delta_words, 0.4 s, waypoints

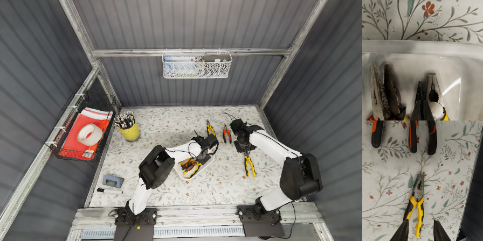R 369 771 407, 42 89 20, 89 -44 9, 28. L 111 846 386, 11 96 24, 63 12 -76, 0. Camera 884, -1 78 62, 100 1 0

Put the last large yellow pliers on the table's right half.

R right 0 open 1 L left 11 up 69 near 13 tipnear 3 tipleft 2
